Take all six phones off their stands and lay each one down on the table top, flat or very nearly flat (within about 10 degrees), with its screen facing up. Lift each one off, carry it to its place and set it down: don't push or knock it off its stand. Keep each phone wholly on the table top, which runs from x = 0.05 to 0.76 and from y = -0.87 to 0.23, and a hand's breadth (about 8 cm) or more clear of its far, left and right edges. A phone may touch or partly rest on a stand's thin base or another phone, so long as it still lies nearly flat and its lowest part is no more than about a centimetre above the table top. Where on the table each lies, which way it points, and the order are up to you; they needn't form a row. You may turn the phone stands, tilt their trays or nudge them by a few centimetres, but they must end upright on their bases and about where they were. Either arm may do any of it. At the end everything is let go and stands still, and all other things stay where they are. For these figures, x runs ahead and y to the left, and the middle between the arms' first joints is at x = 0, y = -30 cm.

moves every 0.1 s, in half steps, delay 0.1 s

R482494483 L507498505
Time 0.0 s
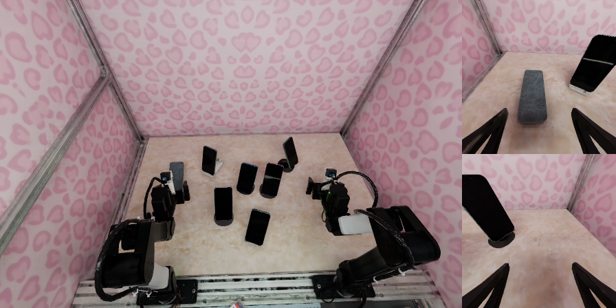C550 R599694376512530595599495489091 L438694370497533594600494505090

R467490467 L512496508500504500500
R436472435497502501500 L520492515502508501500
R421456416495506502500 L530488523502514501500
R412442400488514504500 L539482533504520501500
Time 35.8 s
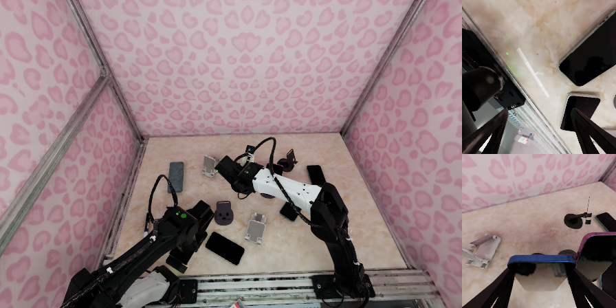C550 R519678380523560577595501470072 L463697297492600494545509589089

R503486503507502498490
R504494501
hold
hold
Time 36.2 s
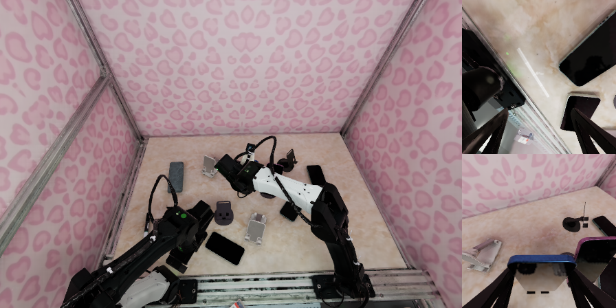C550 R520677381525558578595501469072 L463697297492600494545509589089

hold
hold
R527502478490506503490
R554506455481512506490
R587496420466524518490
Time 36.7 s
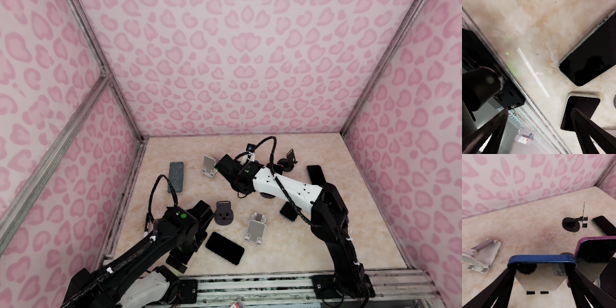C550 R522678379527559576594499467072 L463697297492600494545509589089

R608478398457534532490
R613466383449544544490
R612474374442550550490
R602496364435552552490
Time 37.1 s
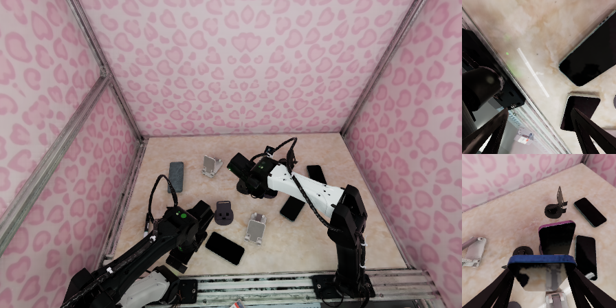C550 R537672367527575560586509450072 L463697297492600494545509589089

R594516357429552552490
R583528353427552553490
R575528352428552555490
R563532357431550559490
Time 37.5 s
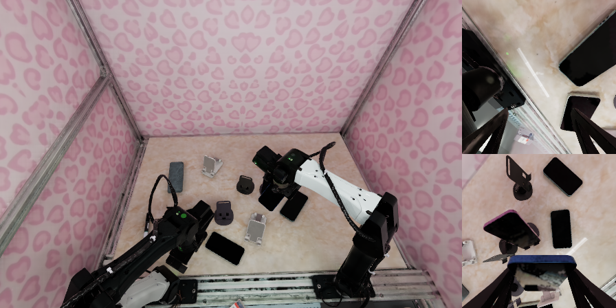C550 R553673351518593531567511426072 L463697297492600494545509589089

R552534362434548562490
R548550367441542560490
R545562372446536558490
R538588380461524546490
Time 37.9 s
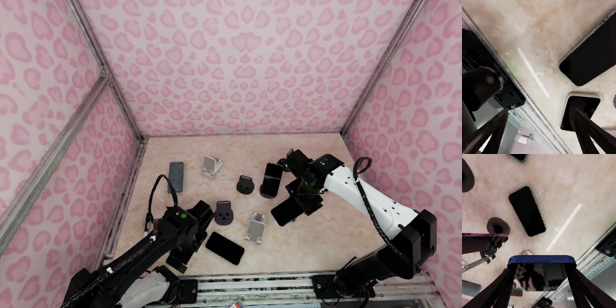C550 R567681333500600503544503410072 L463697297492600494545509589089

R530604394477514536490
R515622414487504525490
R504628434495498521490
R492610457496498518490
